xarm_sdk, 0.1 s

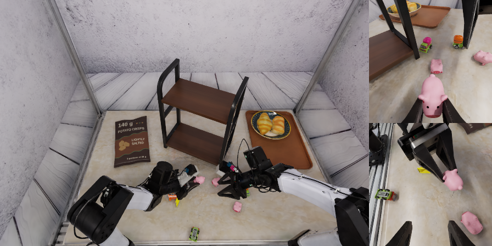R 220 -58 112, 1 79 -62, 97 -16 -19, 46. L 264 41 78, 35 -83 -43, -93 -38 -3, 21. Camera -147 86 893, 67 0 -74, -1 -100 0
right.set_servo_cartesian([220.3, -57.6, 111.7, -163.1, -50.0, 67.4])
right.set_gripper_position(453)
left.set_servo_cartesian([264.4, 40.5, 78.0, -176.0, -64.4, -71.3])
left.set_gripper_position(209)

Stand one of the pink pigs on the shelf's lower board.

right.set_servo_cartesian([207.2, -104.0, 107.6, -156.3, -30.8, 49.1])
right.set_gripper_position(458)
left.set_servo_cartesian([340.3, 37.5, 88.5, -174.1, -66.0, -52.2])
left.set_gripper_position(176)
